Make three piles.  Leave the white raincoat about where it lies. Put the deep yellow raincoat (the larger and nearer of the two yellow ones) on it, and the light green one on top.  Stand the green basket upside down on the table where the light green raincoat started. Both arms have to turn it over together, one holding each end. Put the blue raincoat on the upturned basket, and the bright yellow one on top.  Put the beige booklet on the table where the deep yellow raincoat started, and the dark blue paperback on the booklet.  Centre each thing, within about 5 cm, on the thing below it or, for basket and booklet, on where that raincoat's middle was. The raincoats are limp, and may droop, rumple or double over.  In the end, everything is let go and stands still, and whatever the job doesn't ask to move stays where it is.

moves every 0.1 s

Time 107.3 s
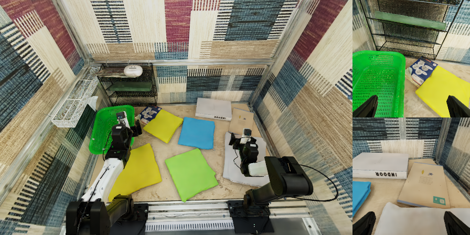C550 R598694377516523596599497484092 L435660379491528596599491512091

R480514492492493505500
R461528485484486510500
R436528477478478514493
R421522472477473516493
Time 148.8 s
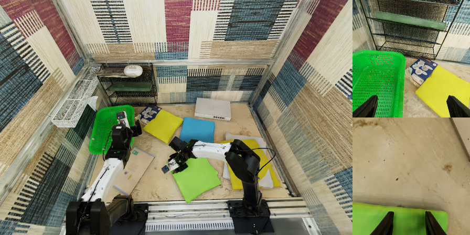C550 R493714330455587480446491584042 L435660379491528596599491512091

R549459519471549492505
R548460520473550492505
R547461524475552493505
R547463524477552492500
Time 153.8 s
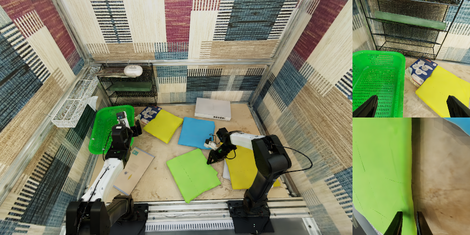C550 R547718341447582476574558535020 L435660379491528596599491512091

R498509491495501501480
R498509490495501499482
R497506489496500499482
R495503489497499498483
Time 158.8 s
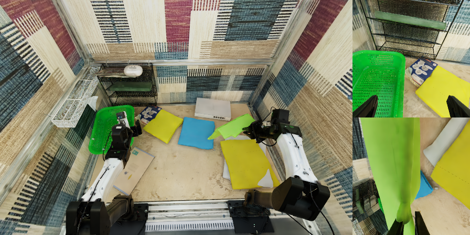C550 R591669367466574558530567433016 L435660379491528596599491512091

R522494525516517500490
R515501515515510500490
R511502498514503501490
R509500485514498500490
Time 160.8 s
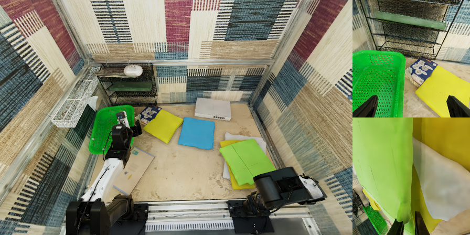C550 R611706314472574561520566428016 L435660379491528596599491512091

R512491507508501494535
R512490507507501495535
R512490507507502495527
R512490507507502495500
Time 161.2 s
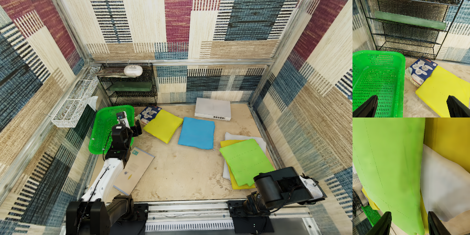C550 R612706314472574561521567428049 L435660379491528596599491512091

R512490507507502495500
R510491507506502496500
R508492505505501497500
R506494504503501497500
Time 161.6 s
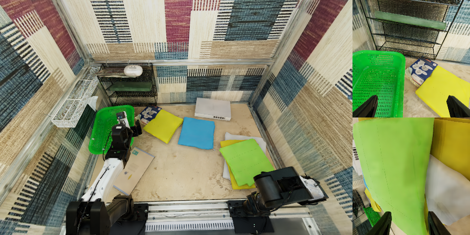C550 R614704316476572565522570432049 L435660379491528596599491512091

R503497502
hold
hold
hold
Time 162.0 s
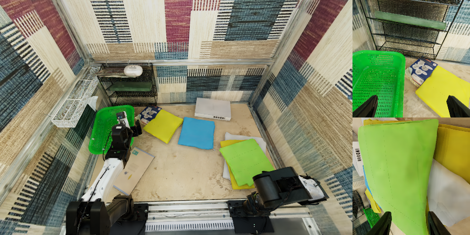C550 R615704316477571566523570432049 L435660379491528596599491512091

hold
R496491488490498500500 L498518497486498501500
R493482476480496499500 L496537494473496501500
R496464483485487487500 L495539498463495502493
R497453495492478479500 L494537500459494503493
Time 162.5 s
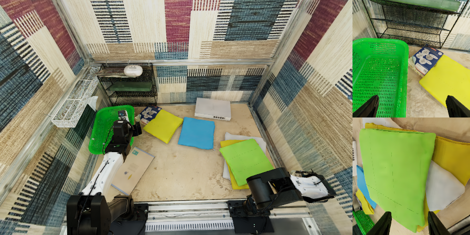C550 R617695314483579559535560428049 L433666381488547587599495516087

R486463509502467475500 L495532501457494504491
R478477516508459473500 L496532498456494505494
R472490519512456473500 L495533496455494506492
R474492523516454471500 L495534494454494507494
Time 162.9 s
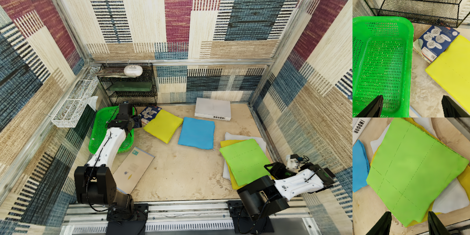C550 R613685319484579559576548455049 L433671388482575564598506521076

R476493526520453469500 L494532494456495508492
R478493528523453468500 L494530494458496509494
R480492529525454466500 L495528495462497510492
R481491529527455466500 L495525497466498510495
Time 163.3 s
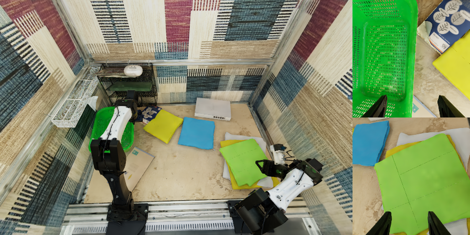C550 R604682328478572566597524506049 L432677395475590536596519519066

R482490530529456465500 L496523498472498509494
R482489530530456465500 L496520497476498508500
R482489531531457464500 L496517496482498507500
R482488531532457463500 L497514496486499506500
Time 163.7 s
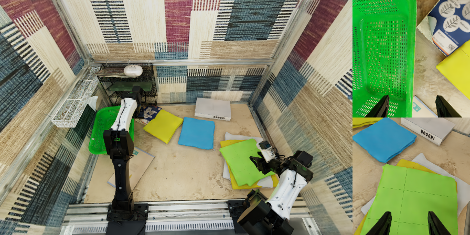C550 R598678336469561572585485550049 L432682402470593522595526517062

R481488531534459463500 L498511490489499505500
R481487531535459463500 L499508488491499504500
R480489531535461464500 L499506487492500504500
R480489530535463465500 L499505489493500504500
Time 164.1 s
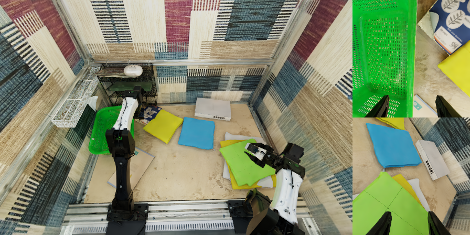C550 R590674345457550575546441566049 L432683401469593519595528516062

R481493527531468470500 L499505491494500503500
R482495524528472473500 L499506491494500503500
R485498519522479480500 L499506492494500502500
R488500515517484485500 L499505494496499502500
